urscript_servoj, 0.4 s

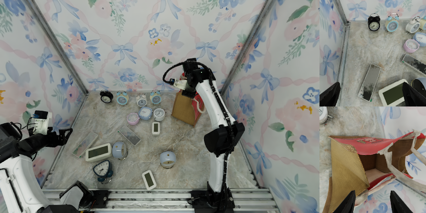R joints 15 121 137 -74 14 -59, 495 -217 268, 54 -10 -83, 78 -32 54, 51. L joints 47 55 59 -54 39 36, 243 410 261, 80 -6 -60, -7 -100 0, 92. Camera -46 -48 796, 63 0 -78, 0 -100 0
servoj([0.2589, 2.1101, 2.3840, -1.2952, 0.2392, -1.0314]) # right
rq_move(112) # right
servoj([0.8206, 0.9631, 1.0356, -0.9381, 0.6819, 0.6299]) # left
rq_move(0) # left

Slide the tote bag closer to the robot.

servoj([0.2300, 2.2187, 2.4322, -1.3323, 0.2190, -1.0574]) # right
rq_move(110) # right
